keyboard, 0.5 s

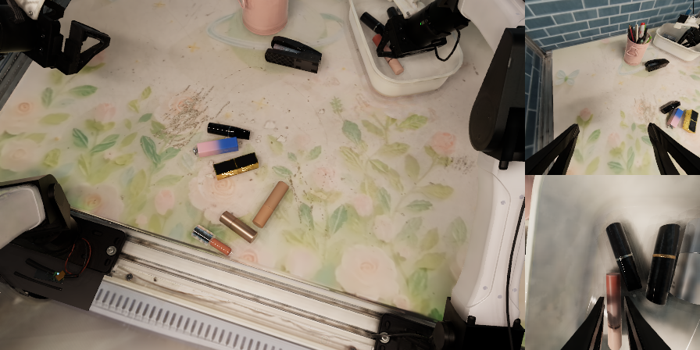R 238 673 558, -34 89 29, 90 22 38, 28. L -273 507 464, 48 63 61, 80 -1 -61, 92. Camera 694, 0 91 40, 100 0 0

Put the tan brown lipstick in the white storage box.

R> d1 x1
